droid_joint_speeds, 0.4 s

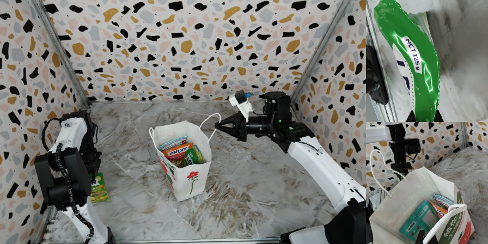R joints 14 83 74 -22 -59 -2, 326 -68 324, 21 94 -26, 87 -30 -39, 5. L joints 15 109 88 -94 -8 -76, 240 391 119, -44 1 -90, 90 -2 -44, 16. Camera -115 58 883, 63 -1 -77, -2 -100 0

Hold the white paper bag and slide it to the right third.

[0.00, 0.00, 0.00, 0.00, 0.00, 0.00, 0.98, -0.02, 0.16, 0.06, -0.02, -0.02, -0.03, 0.84]
